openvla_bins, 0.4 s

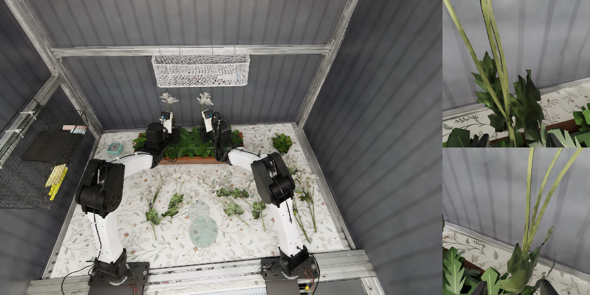R -84 -105 973, -51 -54 67, 86 -37 36, 39. L -221 -94 979, 22 -55 81, 97 17 -15, 41. Camera 880, 2 -63 -78

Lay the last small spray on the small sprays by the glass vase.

125 122 130 130 127 129 110 130 122 131 130 128 128 115
